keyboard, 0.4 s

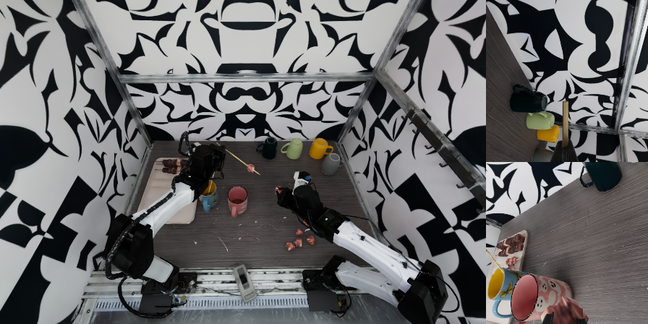R 154 708 414, -39 50 77, 81 58 3, 17. L -76 630 573, 31 25 92, 18 -96 21, 3. Camera 909, 1 78 62, 100 -1 0

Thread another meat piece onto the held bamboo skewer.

R> a28 r26 s8 i10 e2 j12 x3 L> x3
